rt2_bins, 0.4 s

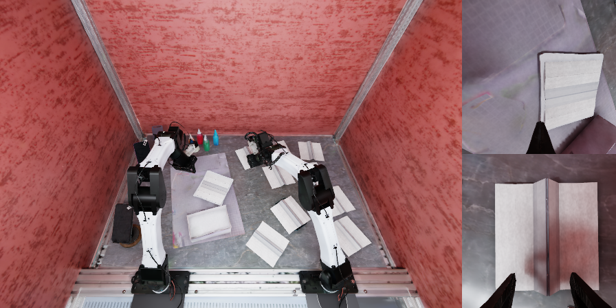R 539 -72 35, 48 21 -85, 40 -92 0, 54. L 437 226 86, 4 -39 -92, -36 -87 35, 0. Camera -118 62 891, 63 -1 -77, 0 -100 1

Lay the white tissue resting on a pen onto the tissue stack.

0 129 129 120 128 128 129 109 128 128 128 128 128 128 255
